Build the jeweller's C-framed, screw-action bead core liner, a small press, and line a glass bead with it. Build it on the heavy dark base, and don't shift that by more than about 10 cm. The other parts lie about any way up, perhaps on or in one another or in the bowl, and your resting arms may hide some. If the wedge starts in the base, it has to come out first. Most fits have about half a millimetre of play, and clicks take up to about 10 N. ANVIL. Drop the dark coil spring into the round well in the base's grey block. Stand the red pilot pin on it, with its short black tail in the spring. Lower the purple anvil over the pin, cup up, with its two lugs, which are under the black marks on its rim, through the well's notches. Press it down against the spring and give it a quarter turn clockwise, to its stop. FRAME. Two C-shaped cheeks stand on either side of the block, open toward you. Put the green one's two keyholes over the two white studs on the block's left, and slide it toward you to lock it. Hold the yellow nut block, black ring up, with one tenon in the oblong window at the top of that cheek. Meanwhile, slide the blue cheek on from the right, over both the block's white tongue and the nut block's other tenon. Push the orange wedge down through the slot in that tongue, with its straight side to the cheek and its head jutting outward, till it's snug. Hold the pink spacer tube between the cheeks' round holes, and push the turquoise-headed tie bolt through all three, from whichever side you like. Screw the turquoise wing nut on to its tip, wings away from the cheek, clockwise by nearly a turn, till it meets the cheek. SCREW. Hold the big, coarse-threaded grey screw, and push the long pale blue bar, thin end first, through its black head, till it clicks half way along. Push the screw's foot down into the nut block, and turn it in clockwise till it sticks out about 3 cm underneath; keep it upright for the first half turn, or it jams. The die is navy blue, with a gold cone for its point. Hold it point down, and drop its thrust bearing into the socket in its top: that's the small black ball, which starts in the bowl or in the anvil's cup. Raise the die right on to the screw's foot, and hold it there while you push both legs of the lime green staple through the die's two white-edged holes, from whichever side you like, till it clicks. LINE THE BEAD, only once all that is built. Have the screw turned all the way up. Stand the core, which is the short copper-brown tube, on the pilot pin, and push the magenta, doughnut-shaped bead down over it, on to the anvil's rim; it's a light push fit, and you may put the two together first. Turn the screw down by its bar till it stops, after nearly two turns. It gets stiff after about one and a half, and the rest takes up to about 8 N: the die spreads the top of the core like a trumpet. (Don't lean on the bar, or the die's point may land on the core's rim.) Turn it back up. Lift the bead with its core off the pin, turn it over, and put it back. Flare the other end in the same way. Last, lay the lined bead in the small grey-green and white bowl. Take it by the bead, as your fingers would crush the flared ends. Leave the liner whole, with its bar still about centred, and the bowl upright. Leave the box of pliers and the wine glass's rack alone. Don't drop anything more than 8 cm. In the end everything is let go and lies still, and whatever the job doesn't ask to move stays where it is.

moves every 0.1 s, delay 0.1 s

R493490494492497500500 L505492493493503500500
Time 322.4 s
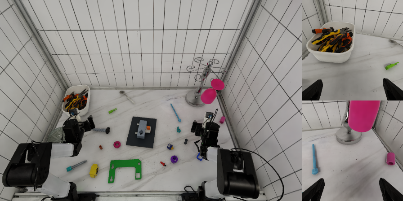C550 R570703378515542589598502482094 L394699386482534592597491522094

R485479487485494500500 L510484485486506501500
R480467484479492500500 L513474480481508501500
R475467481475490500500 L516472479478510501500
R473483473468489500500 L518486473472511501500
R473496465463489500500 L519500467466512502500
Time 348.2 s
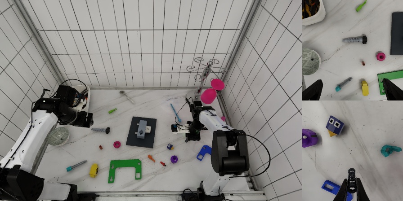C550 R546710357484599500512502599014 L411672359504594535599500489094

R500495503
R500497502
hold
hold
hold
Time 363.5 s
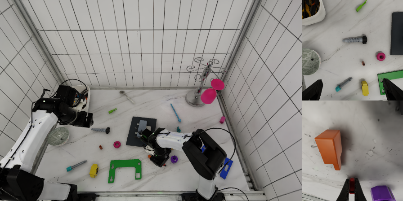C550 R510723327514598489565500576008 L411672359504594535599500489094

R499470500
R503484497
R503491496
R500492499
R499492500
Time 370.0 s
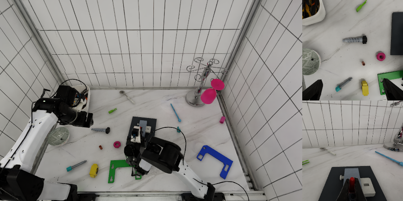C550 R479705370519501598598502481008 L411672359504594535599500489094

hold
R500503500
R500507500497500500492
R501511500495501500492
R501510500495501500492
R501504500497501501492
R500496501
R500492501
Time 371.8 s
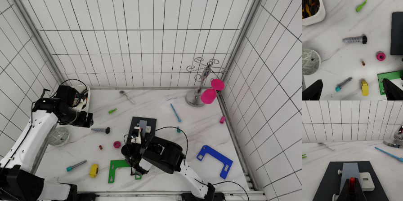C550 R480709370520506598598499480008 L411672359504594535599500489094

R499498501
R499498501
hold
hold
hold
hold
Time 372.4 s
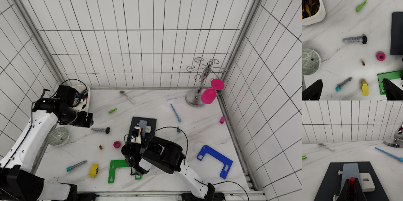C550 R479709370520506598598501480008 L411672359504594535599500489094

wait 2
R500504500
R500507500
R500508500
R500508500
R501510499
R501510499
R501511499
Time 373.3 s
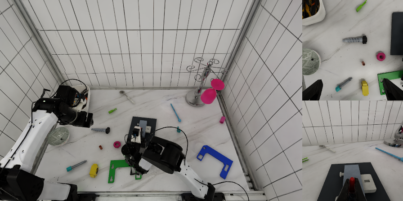C550 R479708370520505598598504480008 L411672359504594535599500489094

R501511499
R501511499
R501510499
R501507500
R501503500
hold
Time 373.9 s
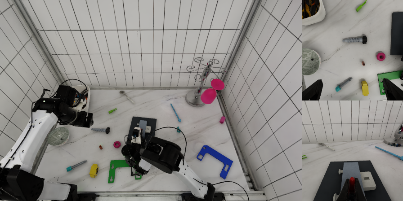C550 R479710370520505598598501480008 L411672359504594535599500489094

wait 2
R499500499501499500514
R498500499501499499514
R497500485500500500511
R496498472
R506495462494503502500
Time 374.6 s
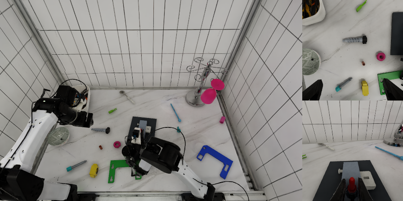C550 R479711369520505598598501480021 L411672359504594535599500489094

R518490459489505504500
R524484470490507506500
R536488470486510505540
R546494466482511504540
R543494467483510502520
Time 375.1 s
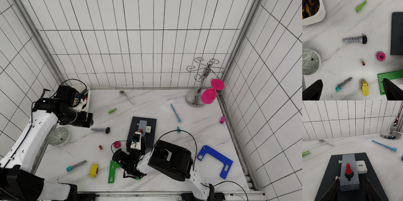C550 R480709359522515596597505477050 L411672359504594535599500489094

R550489462480511505500
R555486459477513507500
R549487464481511505500
R551492463480512504500
R549498463479512504500
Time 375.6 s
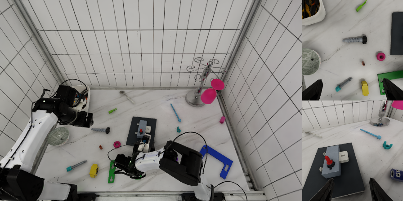C550 R491707349529536589594508466060 L411672359504594535599500489094

R540500470483509502500
R541504469483509502500
R542508468481509503500
R537507471484508502500
R536507471484508502500
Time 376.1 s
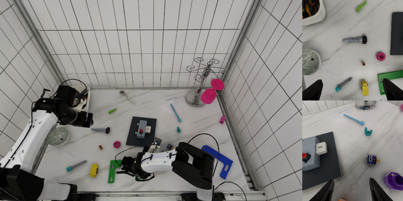C550 R503709340534555576589508454060 L411672359504594535599500489094

R535509473484508502500
R536511473484507501500
R529506479488506500500
R525504482490505500500
R525504484491505500500
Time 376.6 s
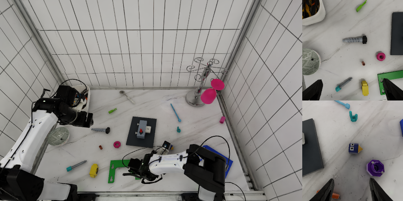C550 R511713332535569564585506448060 L411672359504594535599500489094

R526503484491505499500
R523501486492505499500
R521501488493504499500
R522501488494504498500
R522500488494504498500
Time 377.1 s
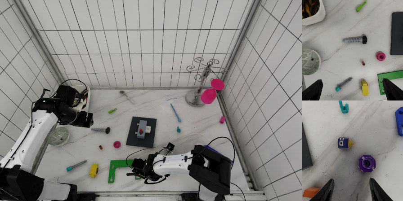C550 R515716328535575557583504444060 L411672359504594535599500489094

R520500489494504499500
R519499490495503499500
R518498491496503498500
R514497493497502497500
R513497495498502497500
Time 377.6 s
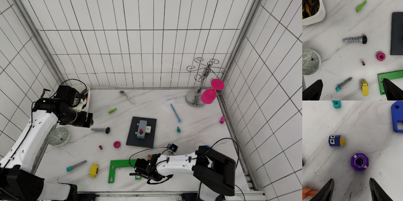C550 R517717326535578553582503442060 L411672359504594535599500489094

R513496495498502497500
R513496495498502497500
R513496495498502497500
R513496496498501496500
R511497497499501497500
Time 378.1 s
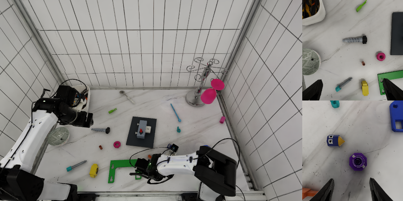C550 R518716326535578551581502441060 L411672359504594535599500489094

R507499498
R503499499
hold
hold
hold
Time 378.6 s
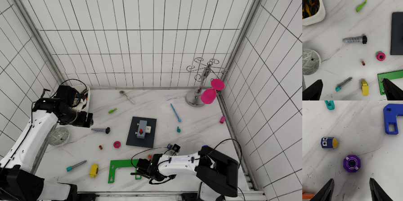C550 R521716325538578550581499441060 L411672359504594535599500489094

hold
R502506505
R505511509
R506515511
R503515512500498501500
R499513512500497502500
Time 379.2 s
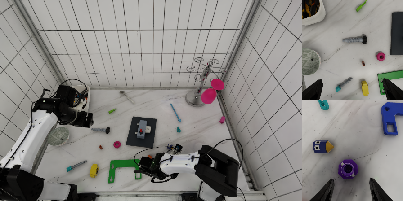C550 R524718326539578549579499439060 L411672359504594535599500489094

R497510510500497501500
R497509508501497501500
R497509508501497501500
R500510508
R500510508
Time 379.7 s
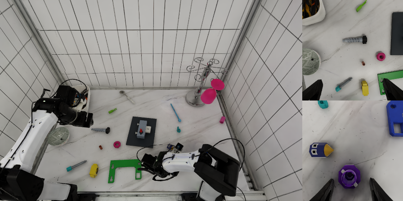C550 R525721329537579549579500439060 L411672359504594535599500489094

R499510508
R499509507500497499500
R498507506
R498505504
R498504503
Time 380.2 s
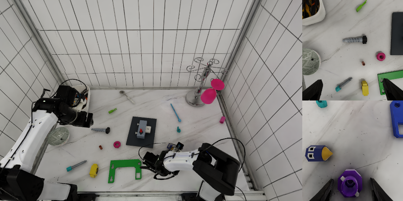C550 R525723331537579549580501439060 L411672359504594535599500489094

R498504502
R499504502
R499503502
R499501502
hold
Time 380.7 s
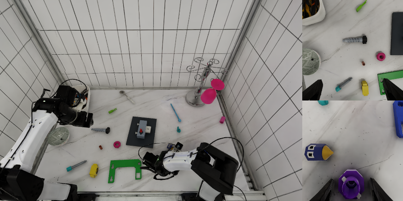C550 R525724331536579549580500441060 L411672359504594535599500489094

hold
hold
R500499501501500500460
R500499501501500500460
R500500500501500500460
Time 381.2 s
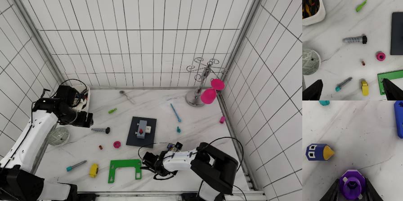C550 R525724331536579550581500441039 L411672359504594535599500489094

R500500500500500500464
R501500500500500500464
R501500500500500500464
R501480499
R501460500
R500461500
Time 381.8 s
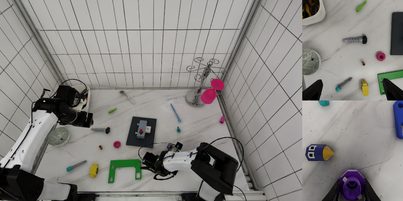C550 R525723331537579549581499441036 L411672359504594535599500489094

R499472501
R504489497
R504495497498500497490
R501495499
R499495500
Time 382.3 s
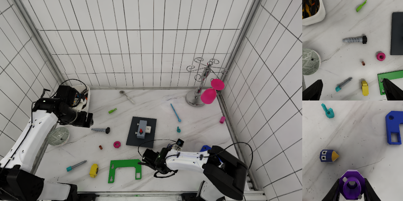C550 R525715331536579550581500441036 L411672359504594535599500489094

R498496500
R497497501
R498498500
hold
hold
